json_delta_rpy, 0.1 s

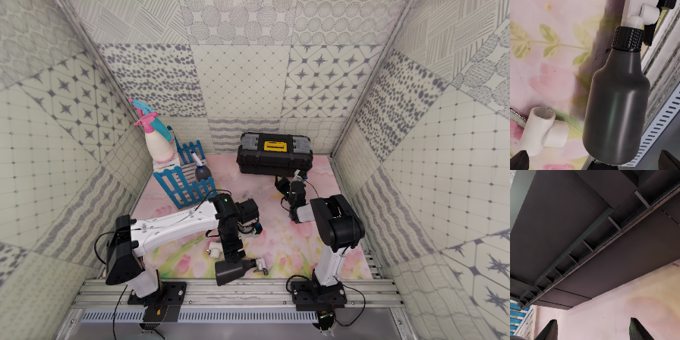R 473 -199 97, 93 27 -25, -3 -62 -78, 50. L 125 21 132, -21 -1 -98, -92 -35 20, 92. Camera -47 -60 802, 64 -1 -77, 0 -100 0

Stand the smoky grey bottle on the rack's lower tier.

{"right": {"position": {"x": -5.5, "y": 17.4, "z": 3.4}, "rotation": {"roll": 6.4, "pitch": 1.9, "yaw": 2.8}, "grip": 0.53}, "left": {"position": {"x": 1.0, "y": -0.1, "z": 0.4}, "rotation": {"roll": -0.1, "pitch": -0.3, "yaw": 0.3}}}
